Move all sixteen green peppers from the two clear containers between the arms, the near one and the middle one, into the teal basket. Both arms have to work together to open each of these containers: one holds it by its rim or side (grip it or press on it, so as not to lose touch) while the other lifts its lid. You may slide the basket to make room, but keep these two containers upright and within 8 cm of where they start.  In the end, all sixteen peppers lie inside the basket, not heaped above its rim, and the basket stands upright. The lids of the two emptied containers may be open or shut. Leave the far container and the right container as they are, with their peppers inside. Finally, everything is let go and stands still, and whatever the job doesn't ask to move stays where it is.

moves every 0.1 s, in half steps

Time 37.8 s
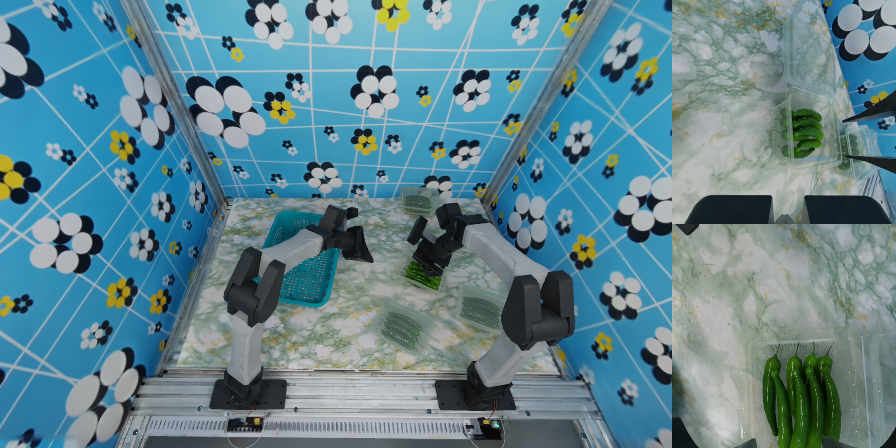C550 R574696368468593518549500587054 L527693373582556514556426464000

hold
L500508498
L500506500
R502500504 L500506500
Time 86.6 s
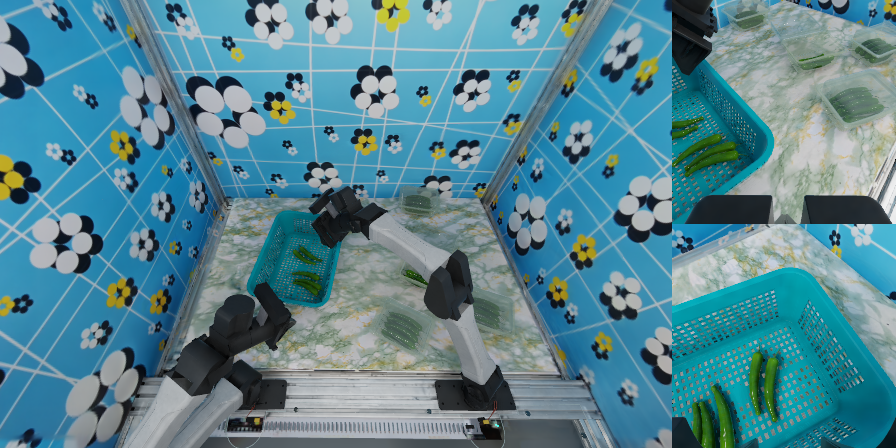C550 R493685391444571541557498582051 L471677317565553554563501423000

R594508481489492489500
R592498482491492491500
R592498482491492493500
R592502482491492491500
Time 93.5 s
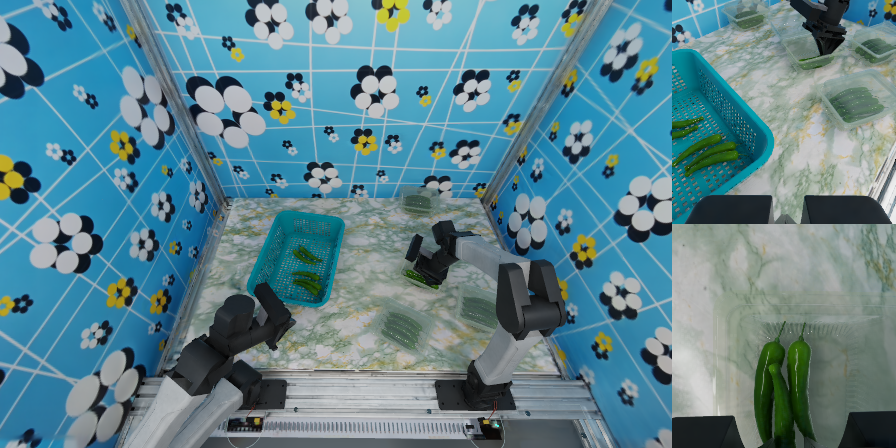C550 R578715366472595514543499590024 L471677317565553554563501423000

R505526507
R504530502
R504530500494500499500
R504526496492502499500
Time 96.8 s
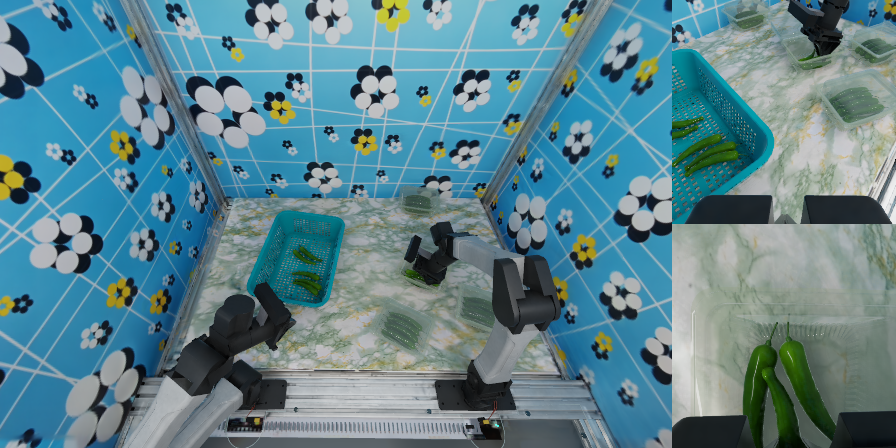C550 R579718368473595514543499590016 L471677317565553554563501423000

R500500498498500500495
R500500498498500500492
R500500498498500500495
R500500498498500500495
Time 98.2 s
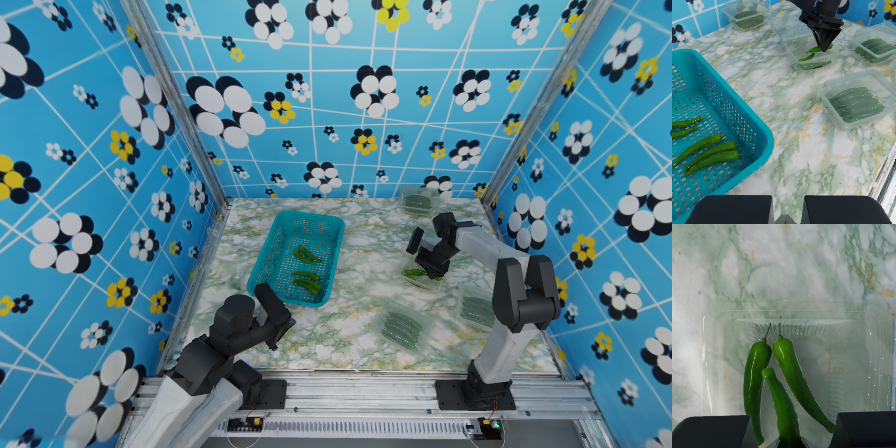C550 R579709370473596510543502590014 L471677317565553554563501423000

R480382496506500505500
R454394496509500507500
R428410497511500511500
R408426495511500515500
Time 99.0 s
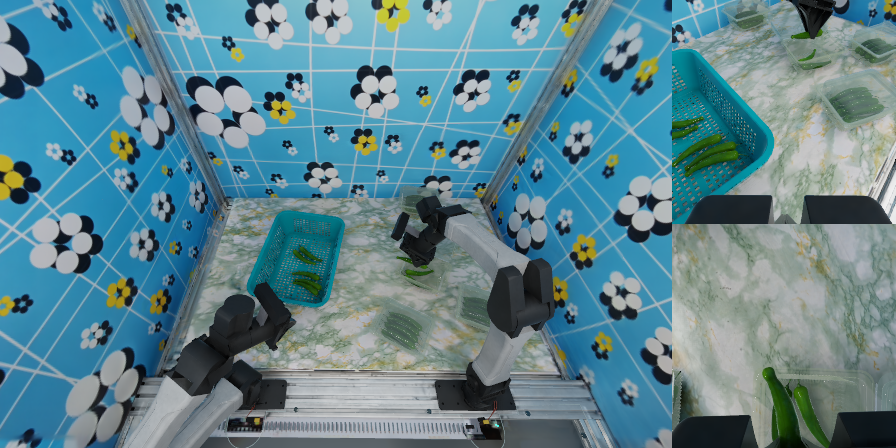C550 R562694371468594513541501591014 L471677317565553554563501423000

R393440510512506523500
R390442516514506525500
R388448520514506525500
R386462519512504525500
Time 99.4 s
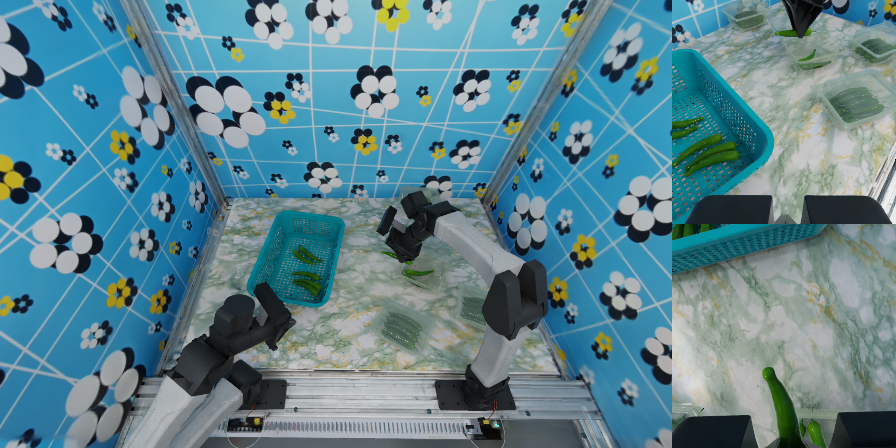C550 R548688372463591517542500591014 L471677317565553554563501423000

R386466521512504525500
R384466521512504527500
R383464523514504527500
R381462525514504527500
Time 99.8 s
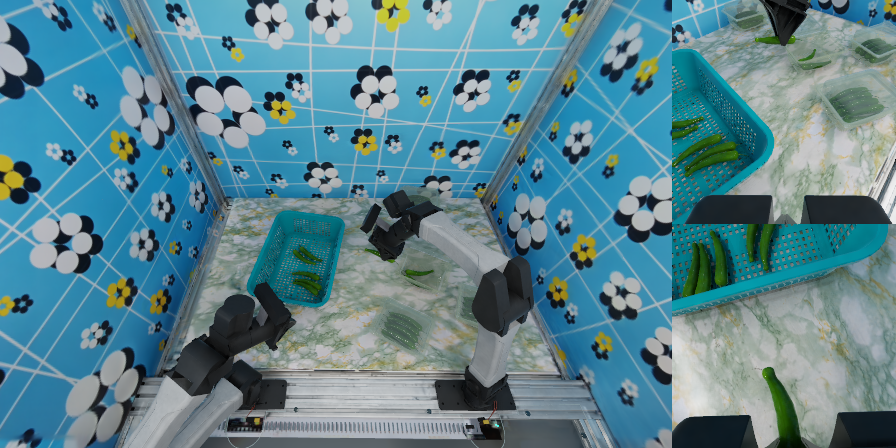C550 R535688374458588519542500591014 L471677317565553554563501423000

R379464523514504527500
R379464523514504527500
R382466521514504527500
R382464521514504527500
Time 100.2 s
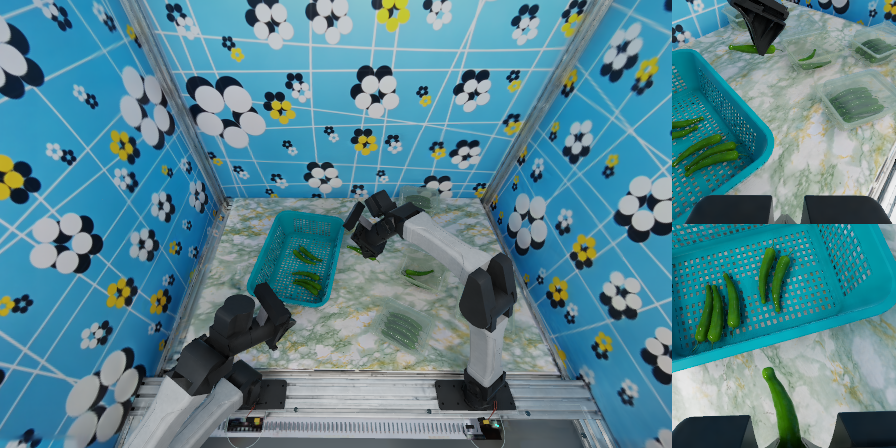C550 R520687376451585522542501591014 L471677317565553554563501423000

R384462521514504527500
R384462521514504527500
R384462521514504525500
R384462521514504525500
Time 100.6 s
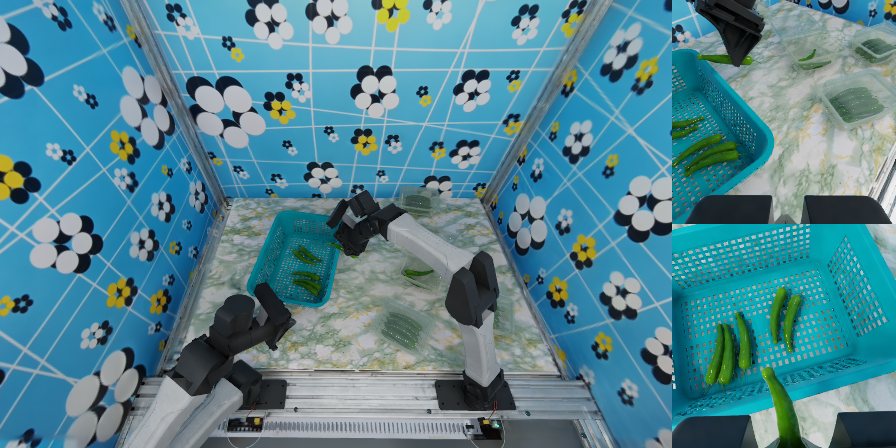C550 R505687379445580524541501591014 L471677317565553554563501423000

R386462521514504525500
R386462517514504525500
R388460518514504525500
R388464518514504525500
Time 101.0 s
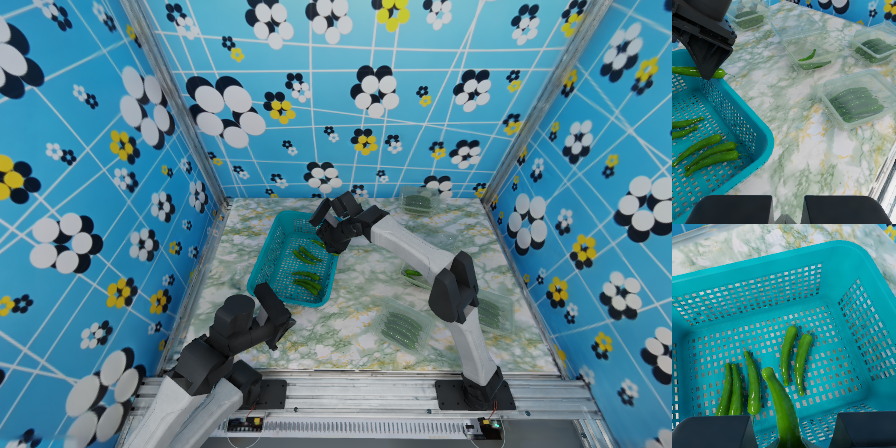C550 R492687381440576526541501591014 L471677317565553554563501423000

R388466516512504525500
R398488515510504521500
R407508511507504515500
R431534506501504506500
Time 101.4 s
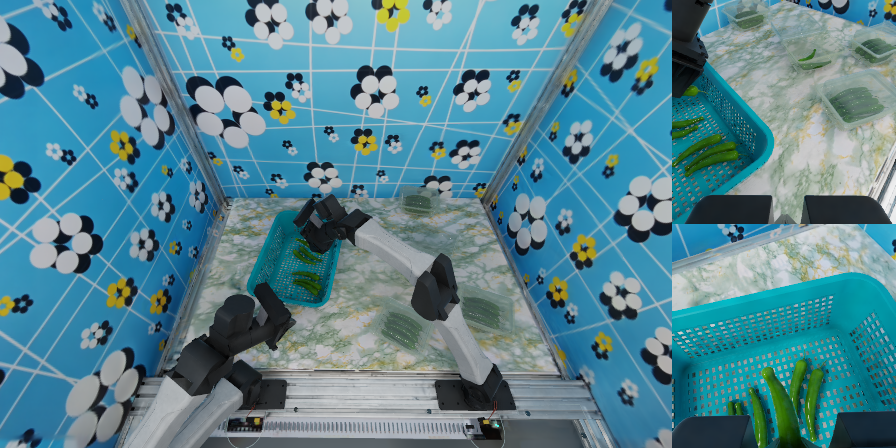C550 R477690383436571529541500591014 L471677317565553554563501423000

R449548503498504500500
R468558499496504496500
R476552498497504494500
R481530492
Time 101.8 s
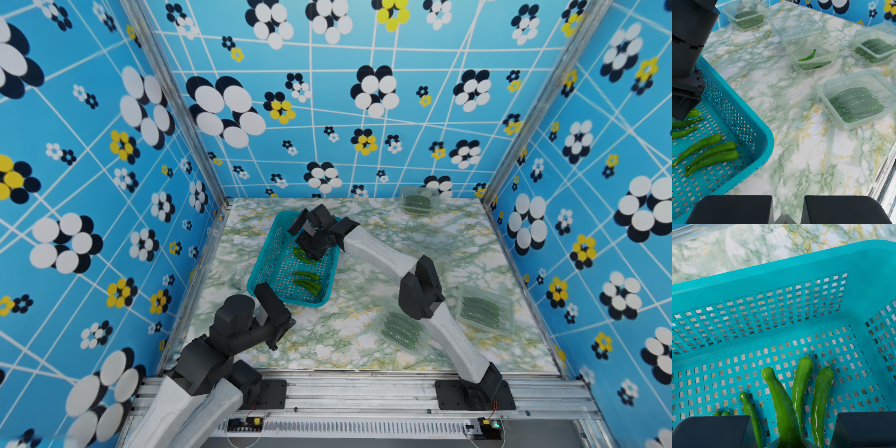C550 R475703385441576527542500591014 L471677317565553554563501423000

R481520490498502498500
R481514488500500500500
R481516488498500498500
R481514488
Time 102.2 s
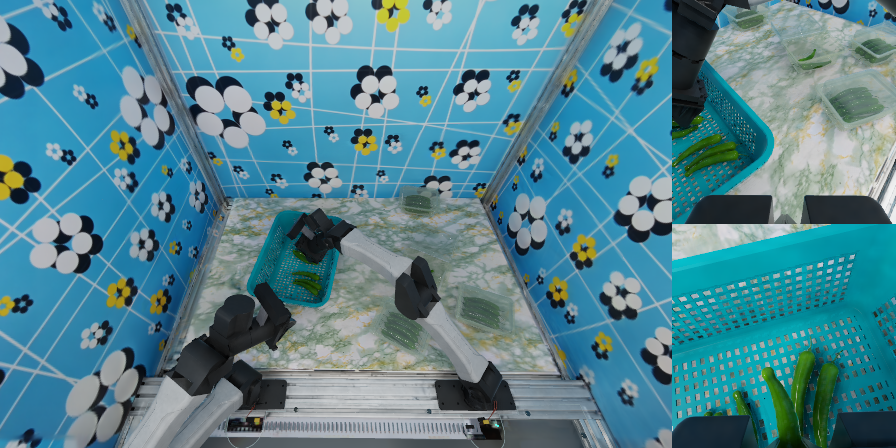C550 R474708385443578527543500590014 L471677317565553554563501423000

R481514488
R485508485498500500500
R485504485500500500500
R485508485498500498500
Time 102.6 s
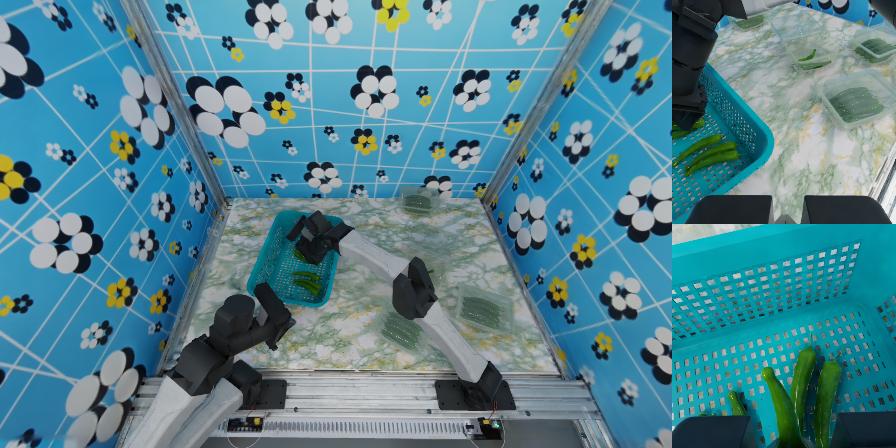C550 R474711385444579527543500590014 L471677317565553554563501423000

R483514484
R483516484
R485506485
R485494485
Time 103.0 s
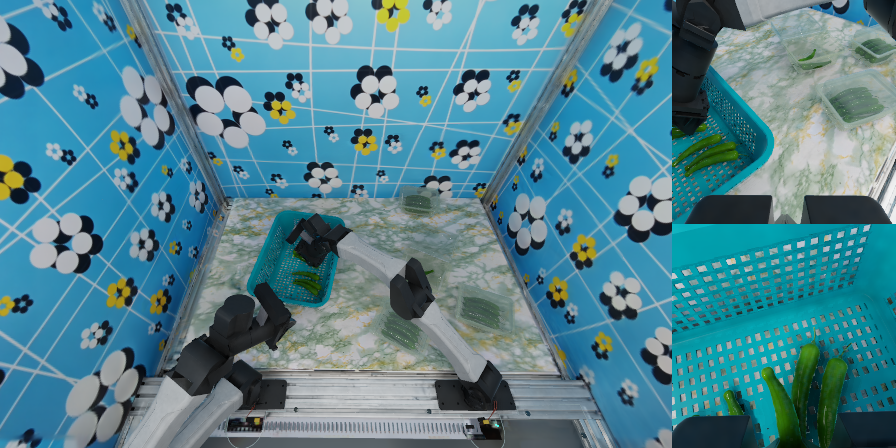C550 R474714385446580526543500590014 L471677317565553554563501423000

R485490487
R485490487500500502526
R485490485500500502526
R485490485500498502518
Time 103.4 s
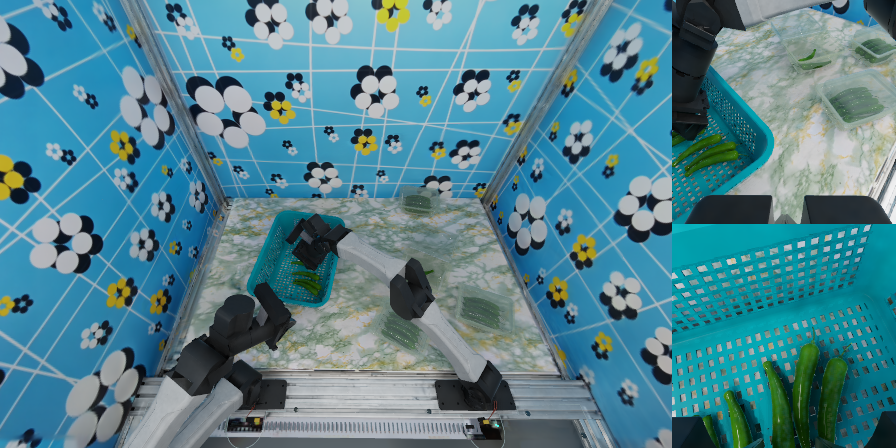C550 R474714385446580526543500590042 L471677317565553554563501423000

R485490487
R489490491
R494490497
R500492502
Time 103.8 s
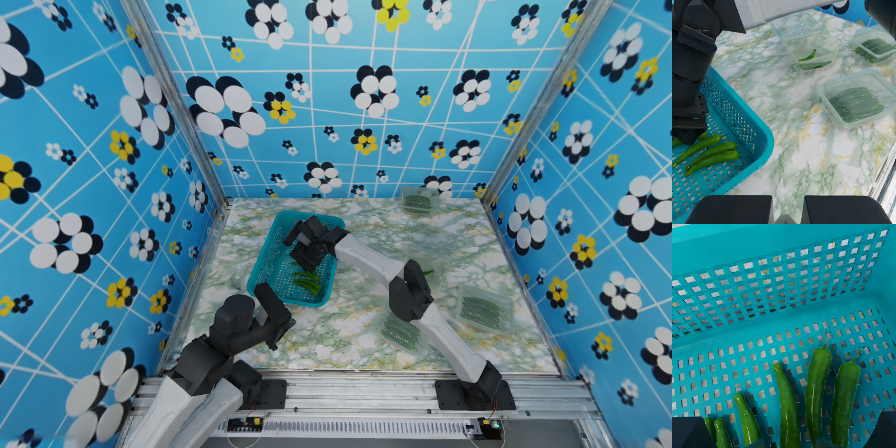C550 R472714383445580525542500591041 L471677317565553554563501423000

R502494504
R502496502
R502494504
R502496502
R502496502
hold
R498458504505500507500
R493416505511500511500
R506376503511502515500
R518336500512502519500
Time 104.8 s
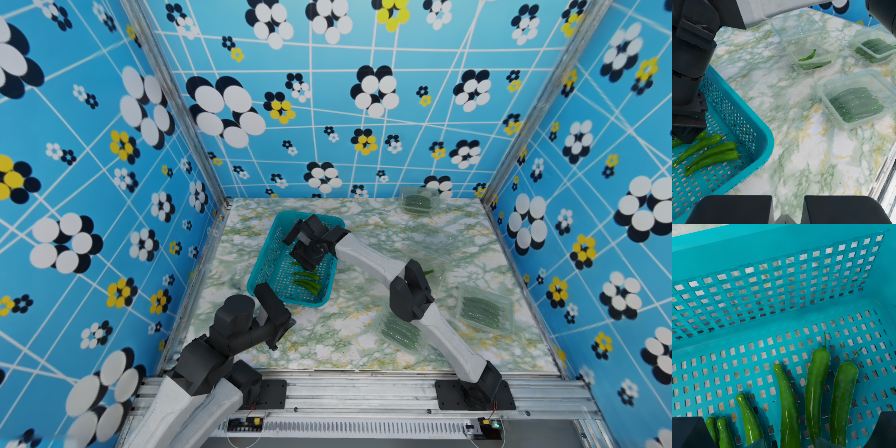C550 R472710383445579526542500591041 L471677317565553554563501423000

R516346499510502519513
R534356499510502519513
R553388497505502514508
R577430495498502504500
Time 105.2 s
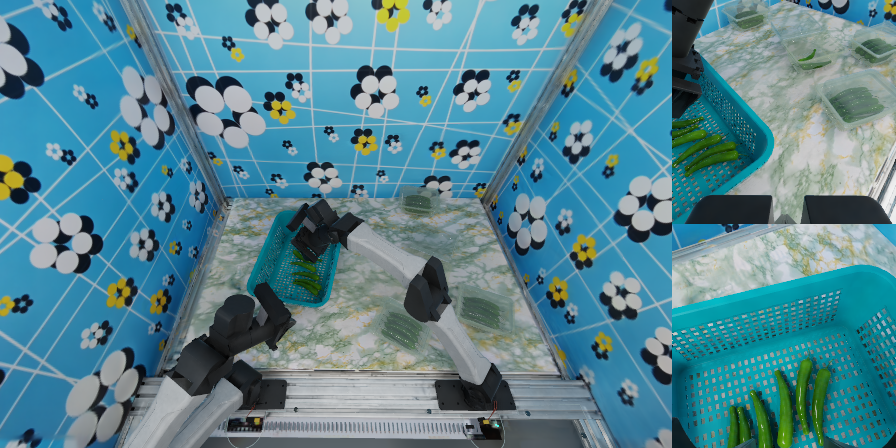C550 R477691382440574530544499590056 L471677317565553554563501423000

R582442504498500502500
R588456502496498498500
R595466495496496496500
R597472489497494494500
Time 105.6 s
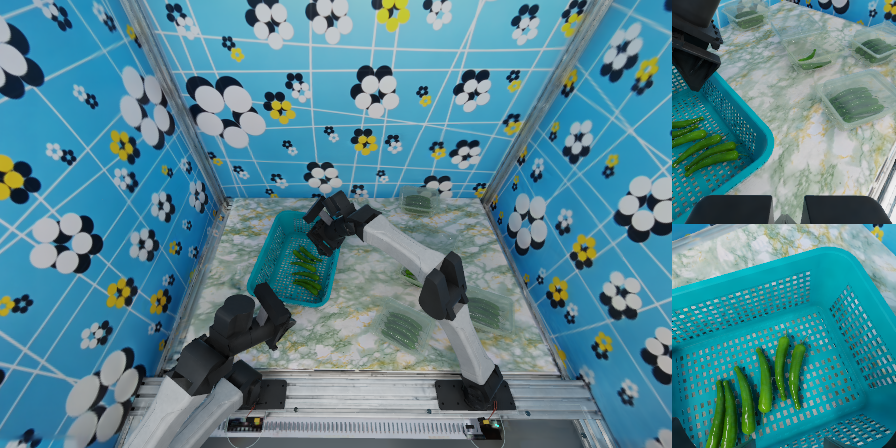C550 R490688384443576530548501588055 L471677317565553554563501423000

R598476487499494494500
R595474489499492494500
R595474489501492494500
R595474491501492494500
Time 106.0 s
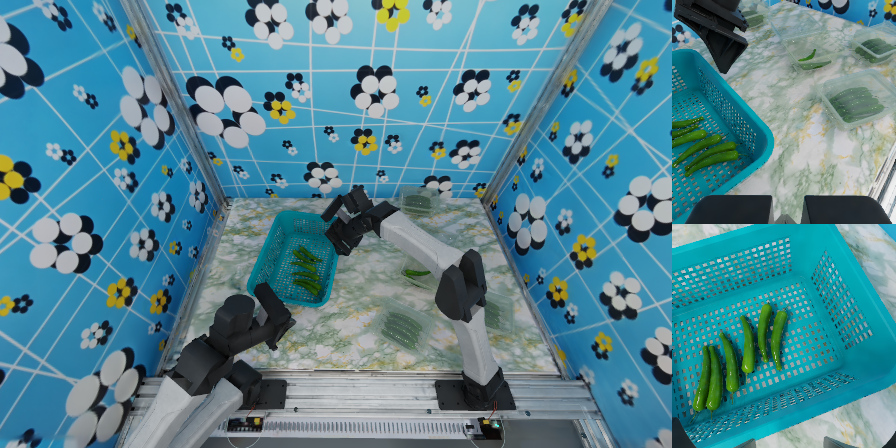C550 R504687384447580529549501587055 L471677317565553554563501423000

R598478487499492494500
R598478487499490494500
R598482485499490494500
R598482485499490494500
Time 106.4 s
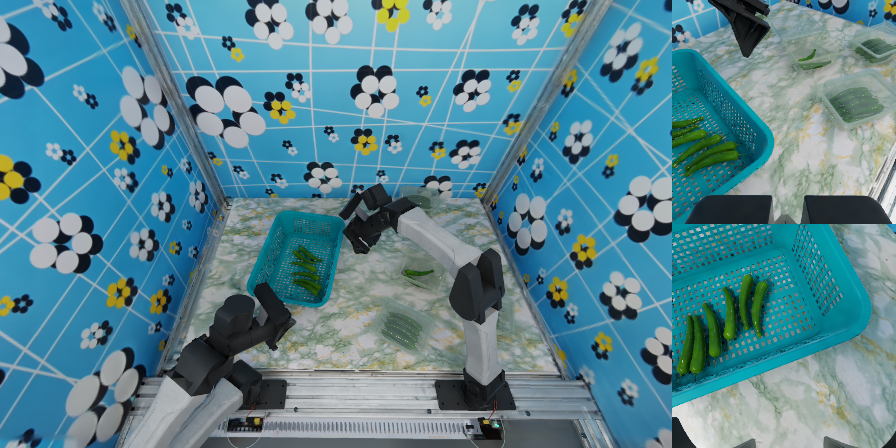C550 R519686384451583527550501587055 L471677317565553554563501423000

R596484483499490492500
R594484483499490492500
R594484481497490494500
R596486481497490494500
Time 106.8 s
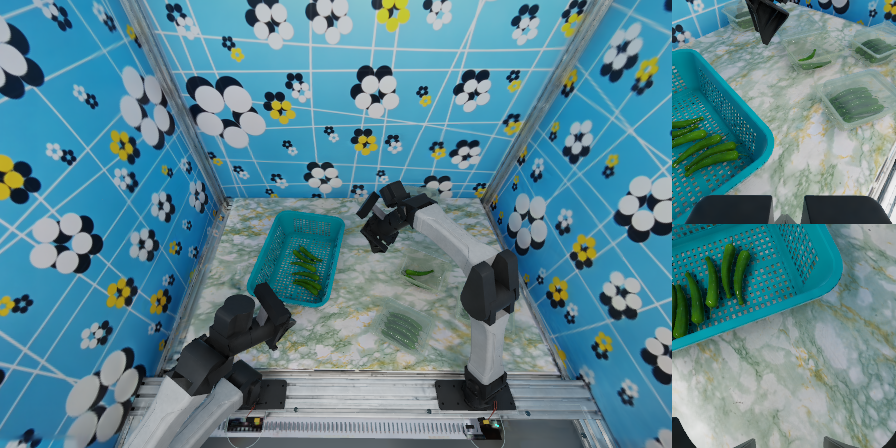C550 R534686384455586525550501587055 L471677317565553554563501423000

R598486481497492494500
R597490477497492492500
R593494473497490492500
R590500466497490492500
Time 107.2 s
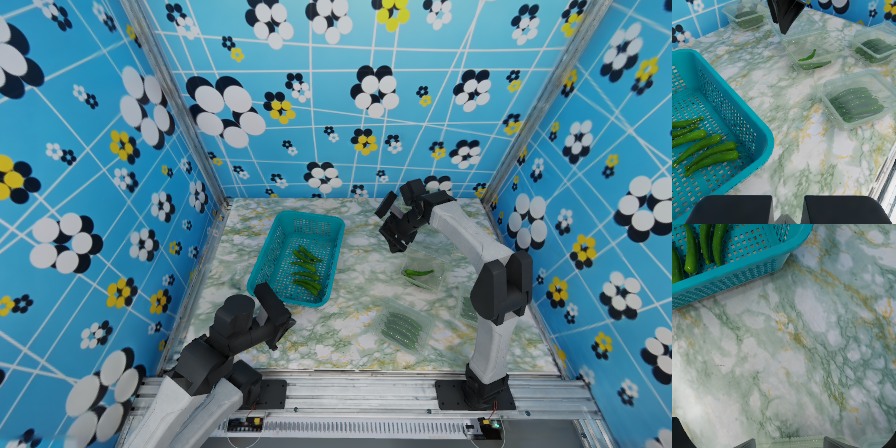C550 R549687384460588523551501586055 L471677317565553554563501423000

R588506462497490492500
R586512458497490494500
R582516457499490494500
R572518459501490494500
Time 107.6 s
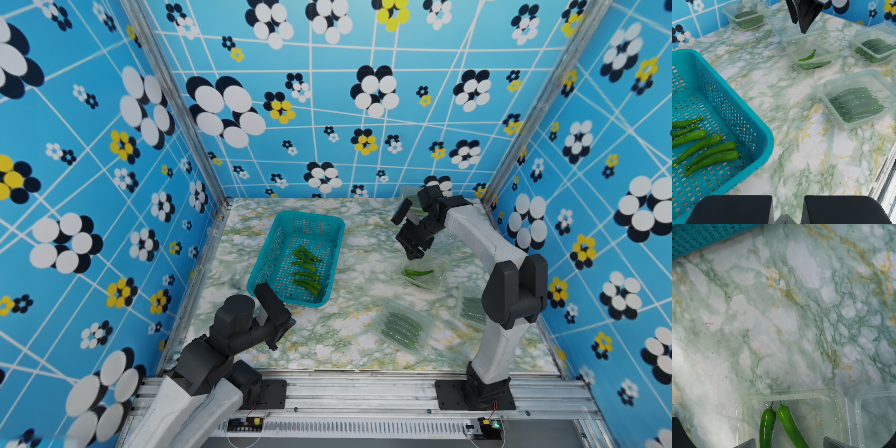C550 R562691379464591519551502586055 L471677317565553554563501423000

R558516461501490494500
R545512470504490496500
R530502483506492499500
R527502486508494499500
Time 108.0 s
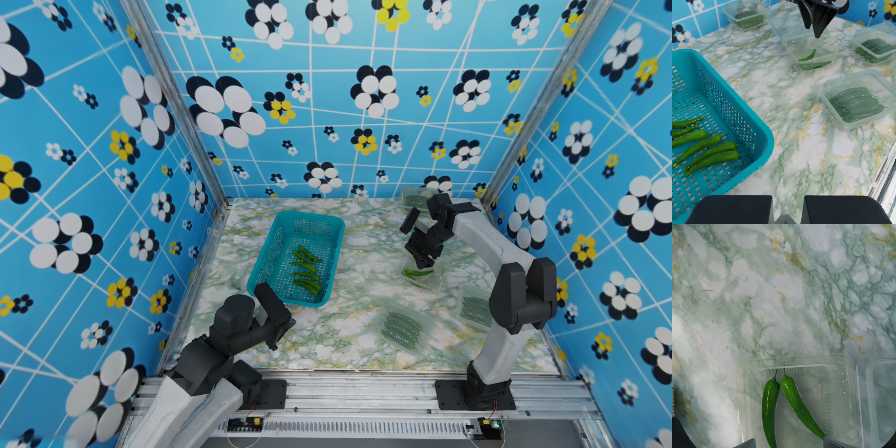C550 R569694374466593515550505586055 L471677317565553554563501423000

R525500492510494499500
R527500490510494499500
R524498496512494499500
R522496500512494499500
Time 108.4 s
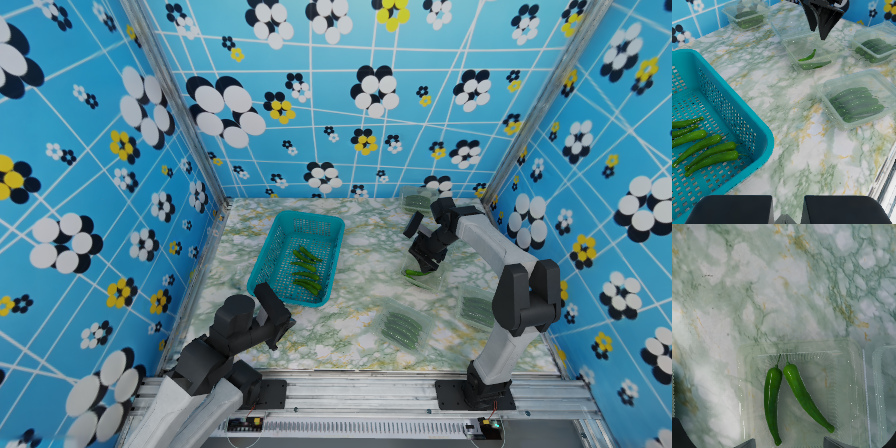C550 R572697371467594513550506586055 L471677317565553554563501423000

R520496502514494499500
R520498504514496497500
R520498502512496497500
R518494506512496497500
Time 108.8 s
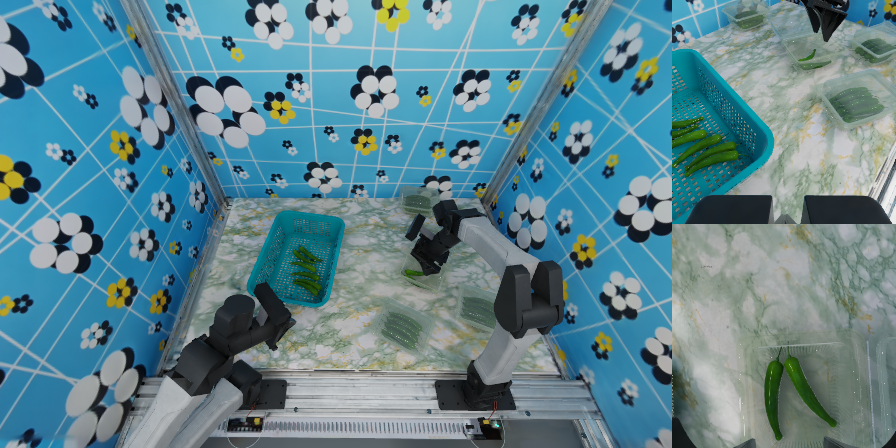C550 R573698370468594512550506587055 L471677317565553554563501423000

R515492509514496499500
R511492509514496499500
R511492507514496499500
R509490509512496499500
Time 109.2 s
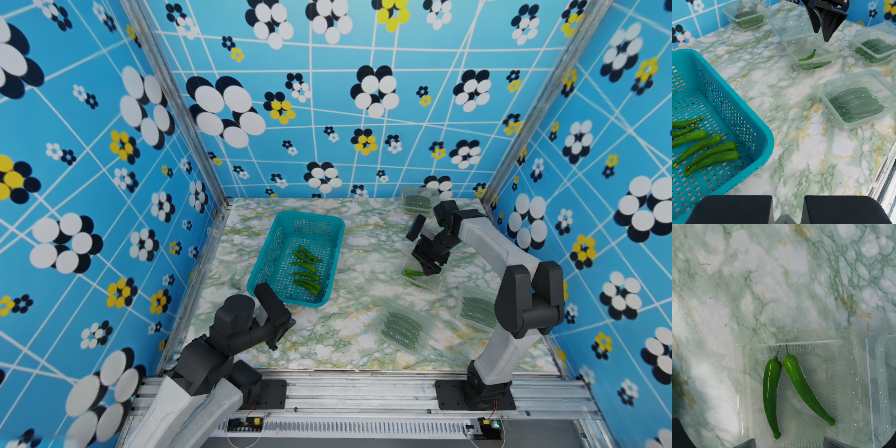C550 R574698370468594513550505587055 L471677317565553554563501423000

R509490509512496499500
R507490509512496499500
R505494507508498499500
R502498504
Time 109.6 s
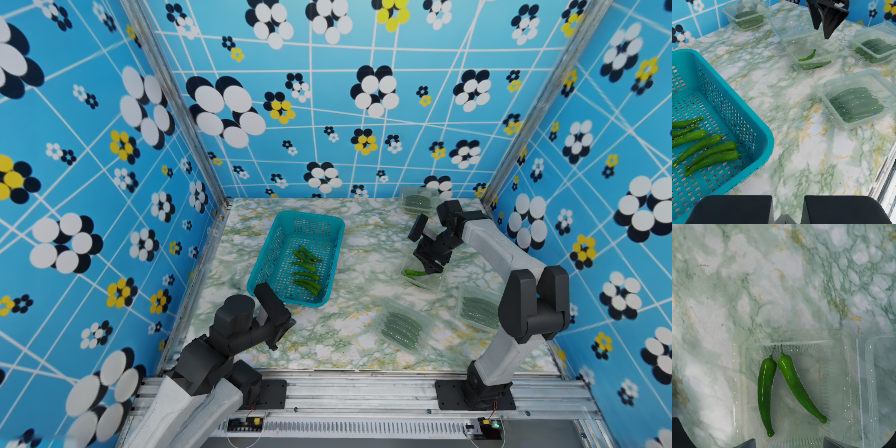C550 R575696370467593517548501587055 L471677317565553554563501423000

hold
hold
hold
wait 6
R490510501488500503509
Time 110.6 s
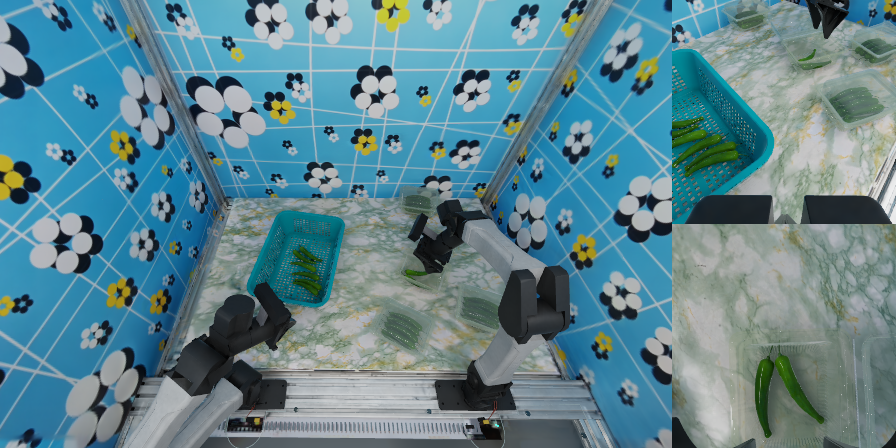C550 R575696371468593518548500588057 L471677317565553554563501423000

R480518504476500504509
R471524507467500505506
R464528503459500506500
R469532487465502507500
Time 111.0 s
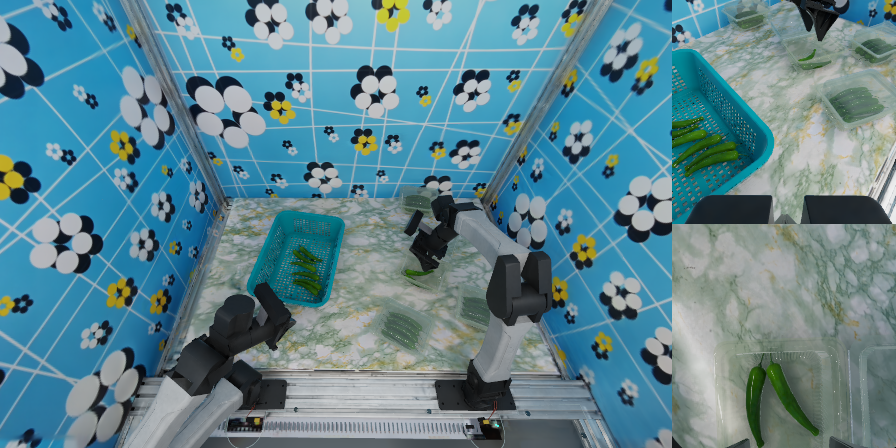C550 R574700376468594509548508587065 L471677317565553554563501423000

R472534477475502508500
R477524470481502506500
R478518474485500507500
R480516476485500507500
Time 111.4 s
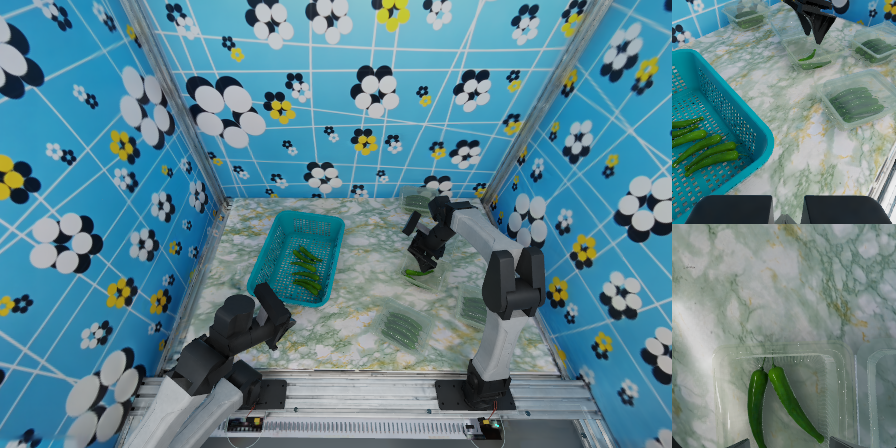C550 R573702376468594506549511587065 L471677317565553554563501423000

R480516476485500507500
R480516476486500505500
R480516476486500505500
R484534478487500505500
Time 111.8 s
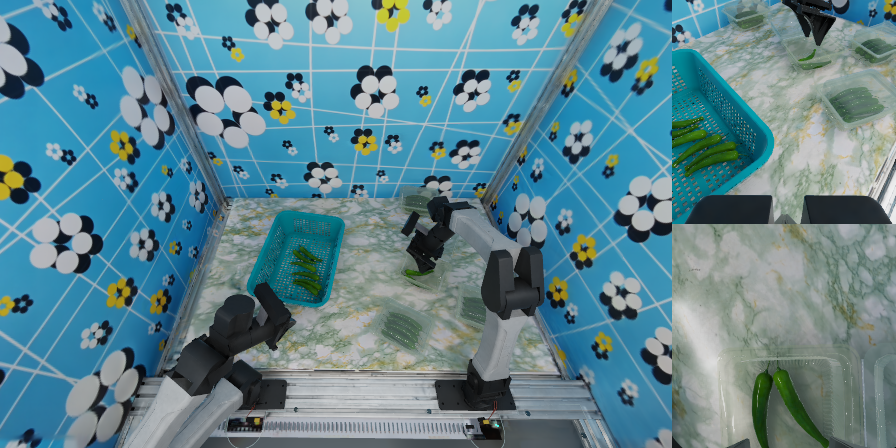C550 R572703374466594504548514587065 L471677317565553554563501423000

R490548481490502503500
R493552485494502501500
R492548501
R490538517508502503500
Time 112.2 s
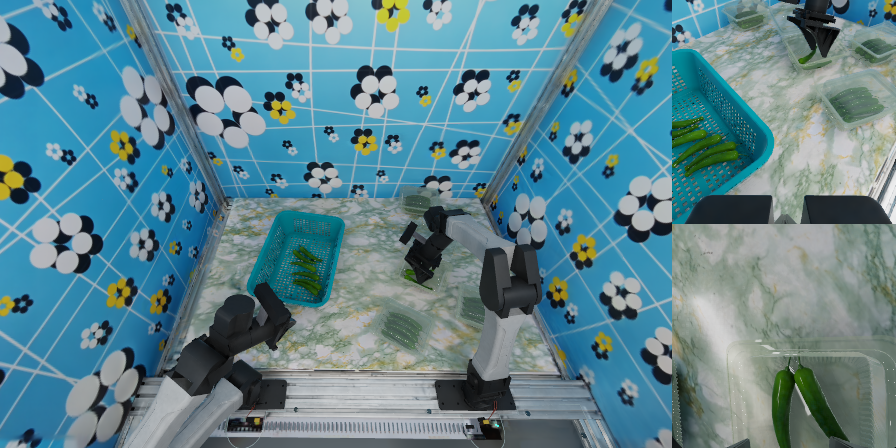C550 R571709368465593494549523584065 L471677317565553554563501423000

R497542530514500499500
R502538538518498498500
R502544538518498498500
R502550538516498496500
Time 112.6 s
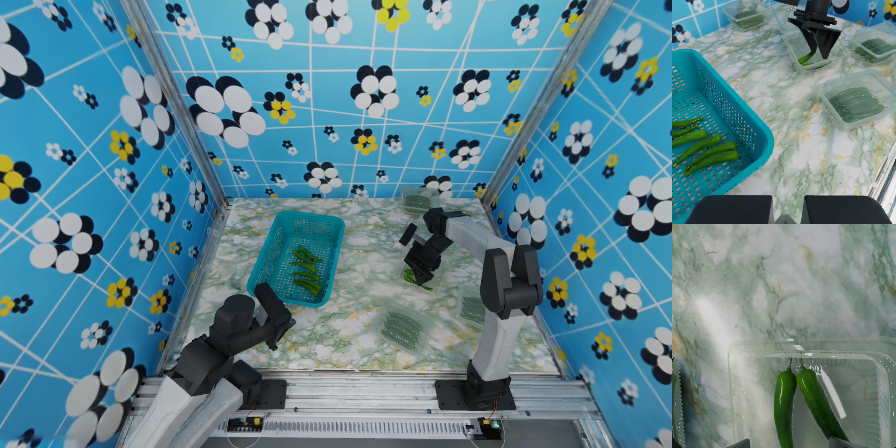C550 R570710367464593494549524584065 L471677317565553554563501423000

R502552538516498496500
R502556538514498495500
R502562540514498495500
R502564540521498492500
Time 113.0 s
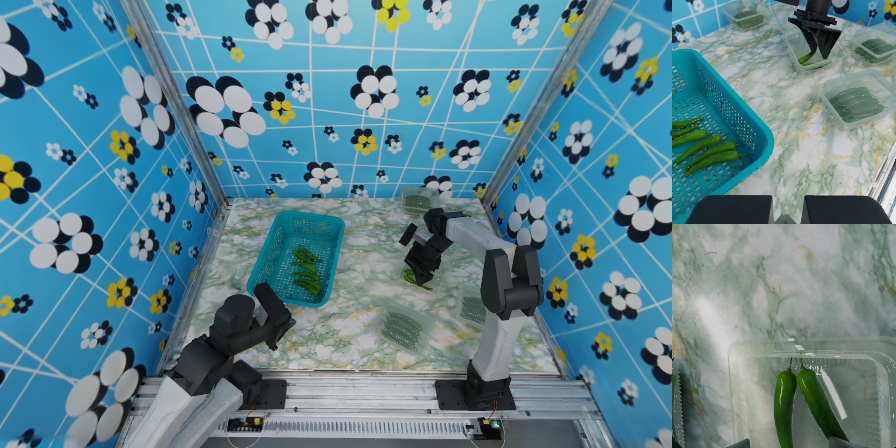C550 R570710367464593495549524584065 L471677317565553554563501423000

R504566541527498488500
R504566543534498485495
R502566546534500483495
R504570547532500481490
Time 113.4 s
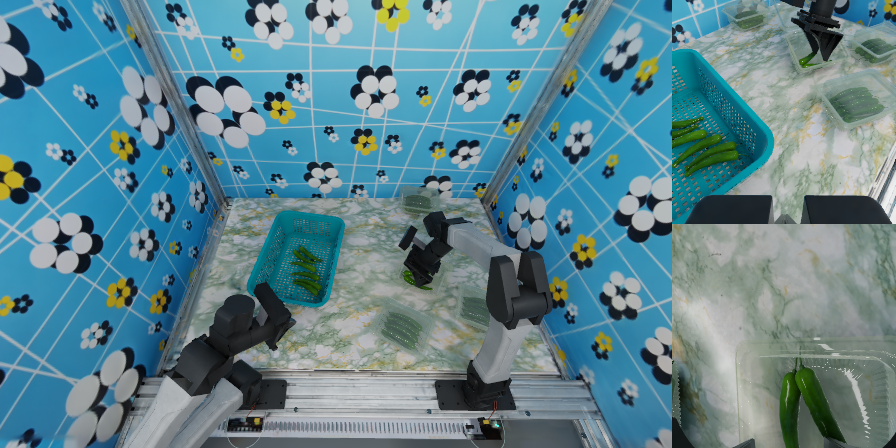C550 R569710365464593501549518585057 L471677317565553554563501423000

R511572555534500477490
R513572557530498481495
R520568568530498481494
R523566576532498479490
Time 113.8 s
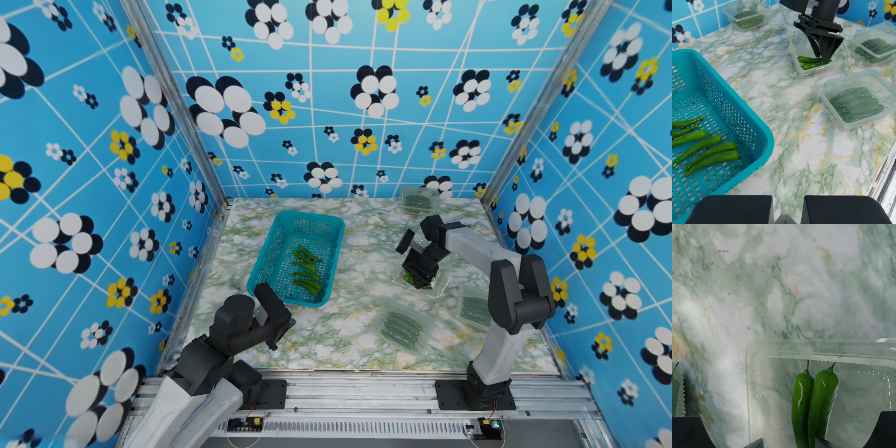C550 R567711362465594502549516585040 L471677317565553554563501423000

R521562572530498481495
R527558575530498481490
R527550575530498481490
R527550575530498481495
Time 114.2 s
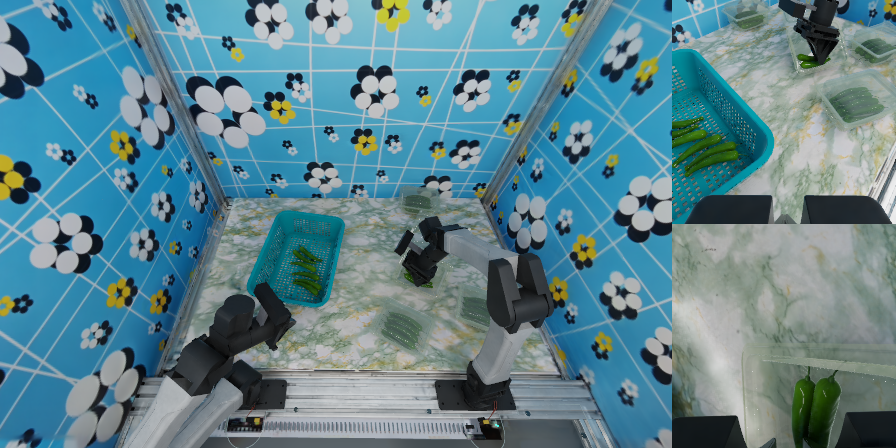C550 R568713365467594506550512586019 L471677317565553554563501423000

R524540563526498484490
R520530548521496488491
R520530548519498488492
R515528532513496491495
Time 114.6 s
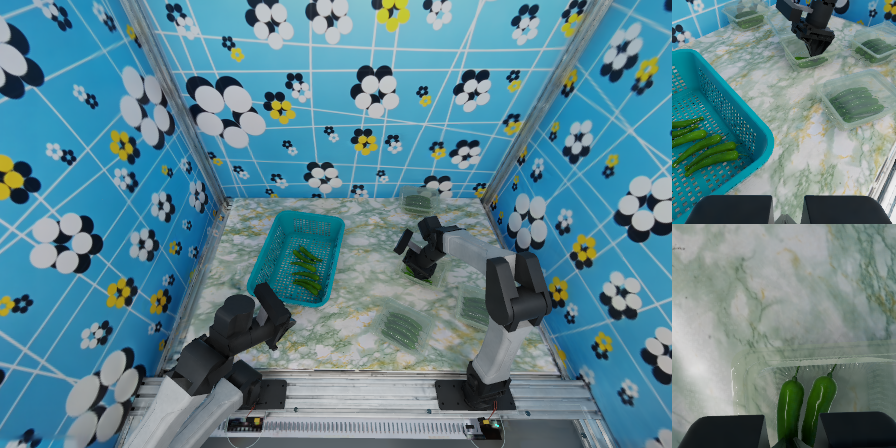C550 R569715369471595512551505586006 L471677317565553554563501423000

R510524521509496495495
R510524519507496495495
R510522519507496495500
R510522519507496495500
R508522519507496495505
R508522519507496495500
R508522519507496495500
R510522519507496495500
R510522519507496495500
R510522519507496495500
R510522519507496495500
R510522519507496495500
R508522519507496495500
R508522519507496495500
R510522519507496495500
R510522519507498495500
R510522519507498495500
R503510508507496495514
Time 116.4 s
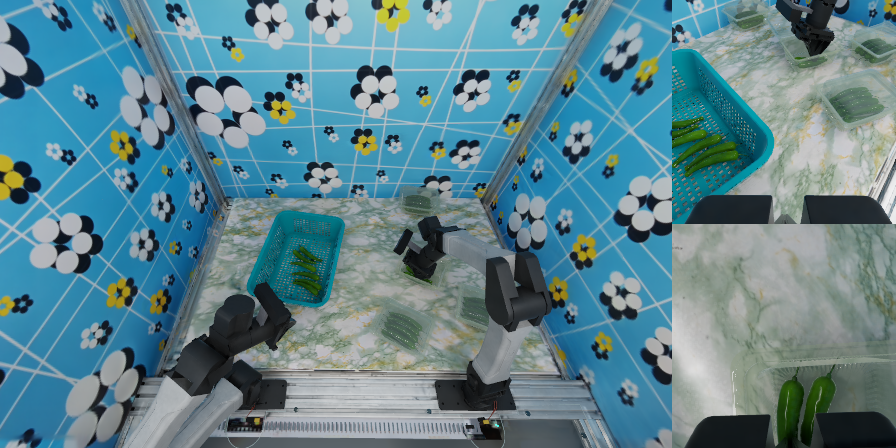C550 R569715369471595512551504586003 L471677317565553554563501423000

R498496498507496495500
R497486494507498495500
R492478479500498498490
R487478471500498498491
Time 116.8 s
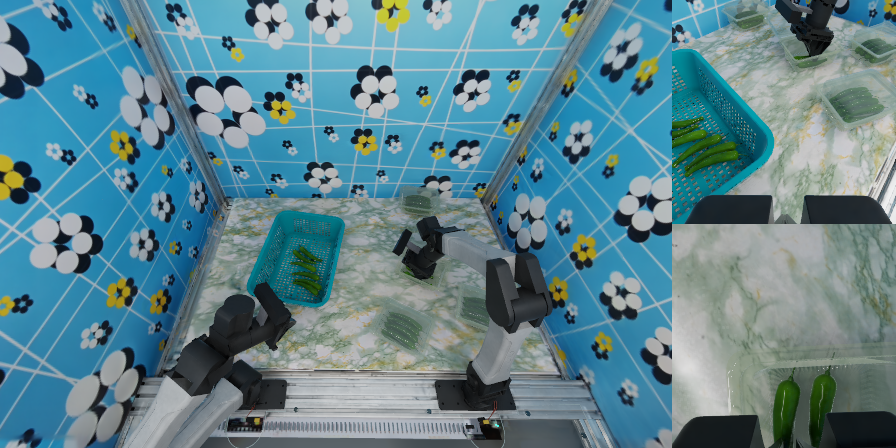C550 R569715370473595515550501587010 L471677317565553554563501423000

R483478466
R487480471
R492480481
R501460494504504502500
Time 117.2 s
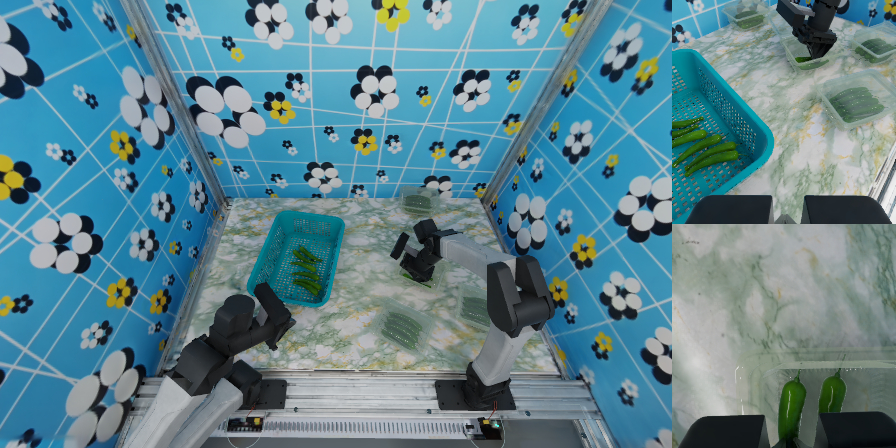C550 R567714367474596513548501588006 L471677317565553554563501423000

R504438498505502507500
R508420503505502509500
R509402511509500511500
R517392528513500513500
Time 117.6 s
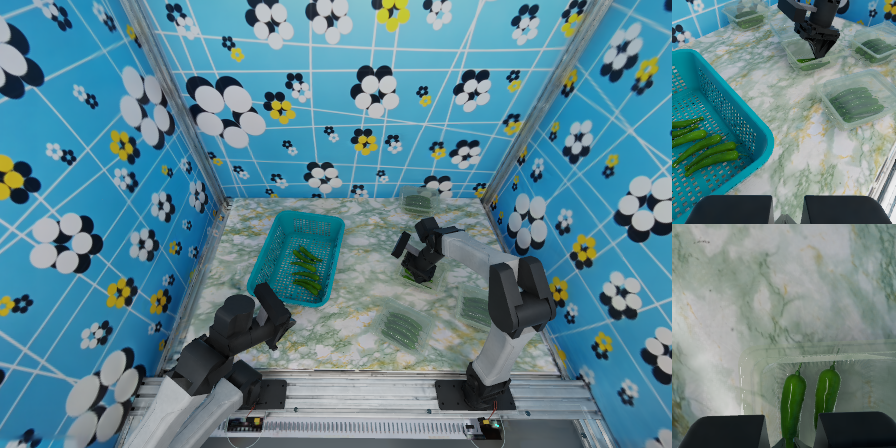C550 R568711365473596510548504587006 L471677317565553554563501423000

R529392539517498514500
R523412528515498511540
R513432515513496509540
R502446502509494507534
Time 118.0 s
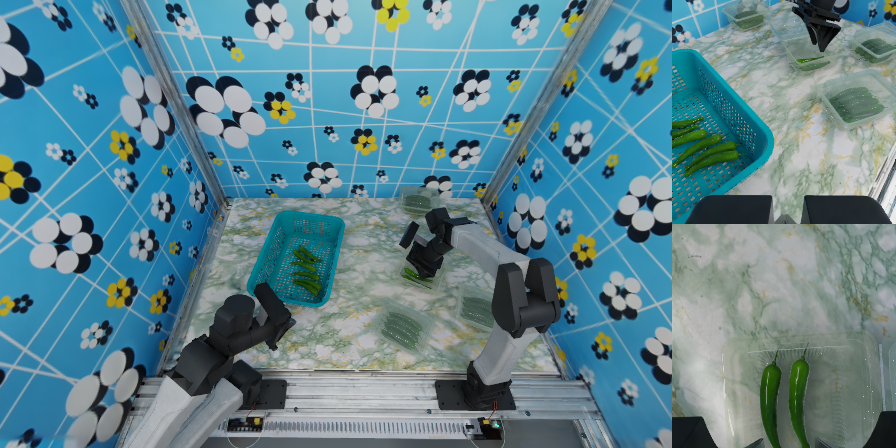C550 R571705369470595513549504587046 L471677317565553554563501423000

R498446504511496507512
R499446508514496505500
R499446510514498505500
R499450512514498505500
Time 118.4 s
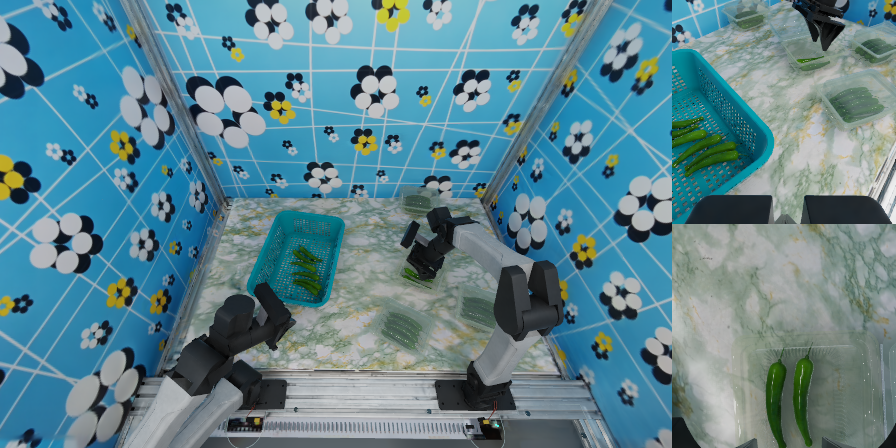C550 R571703368469594513548504588053 L471677317565553554563501423000

R499466512510500503500
R501486506
hold
R502508496
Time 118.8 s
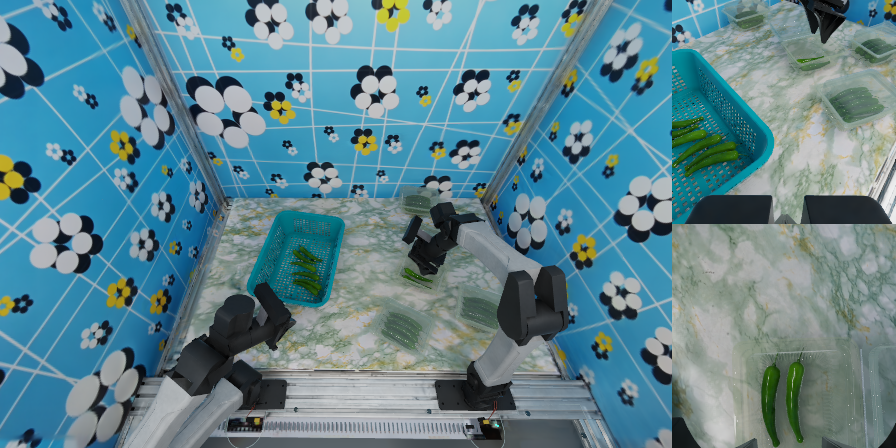C550 R571698370467593518547500588053 L471677317565553554563501423000

R502508498
R502506500
R500506500
R500506500
R500506500
R500506500
R500506500
R500506500
R500506500
R500506500
R496510500488500501500
R494514499476498504500
R490514499465498505500
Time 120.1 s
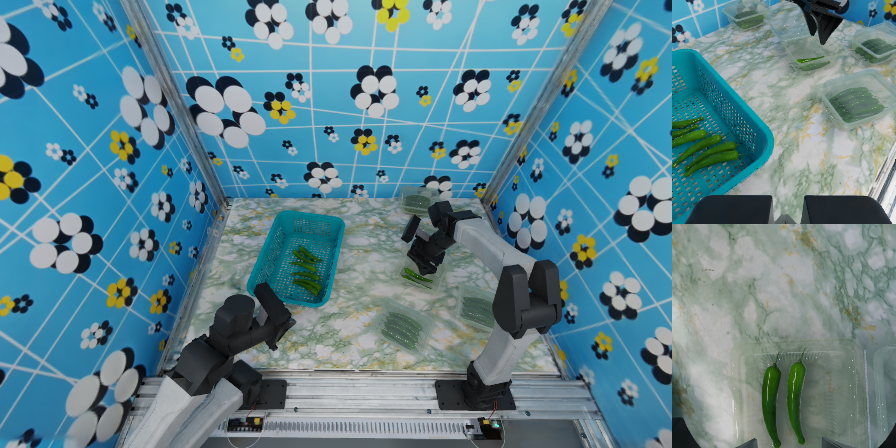C550 R571700371468594512547505588053 L471677317565553554563501423000

R489512493461498506500
R491518485471498505500
R494528479482498504500
R498522478489498505500
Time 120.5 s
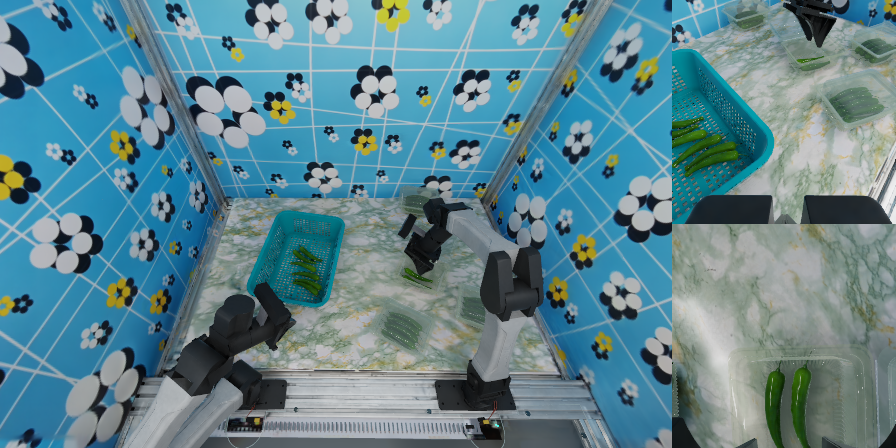C550 R570702372466594501547516587053 L471677317565553554563501423000

R498516484494498503500
R499514486494498503500
R499512488
R499512488
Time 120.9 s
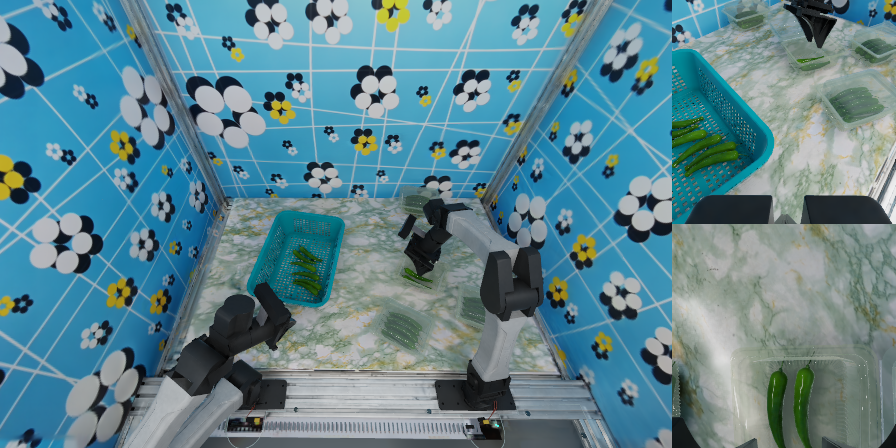C550 R569702371466594500547517587053 L471677317565553554563501423000

R499512488
R499530488
R501546492
R498552496
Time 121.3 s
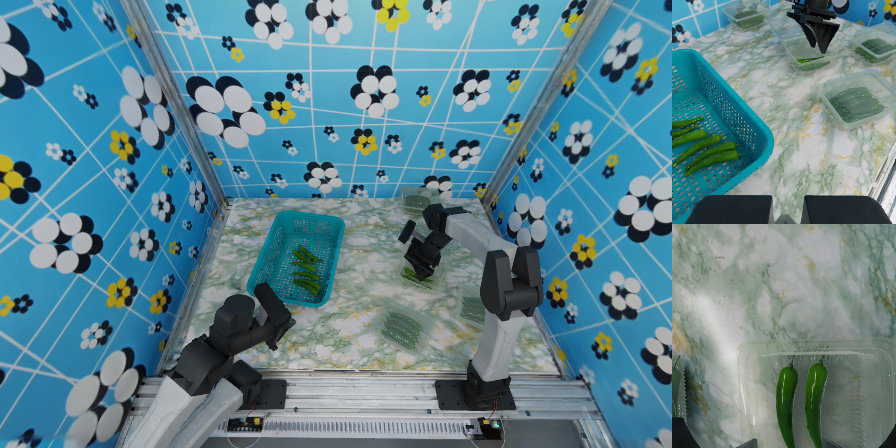C550 R569707367465593494546523586053 L471677317565553554563501423000

R493550507
R494546520512500499500
R501550534516500496500
R502550538519500494500
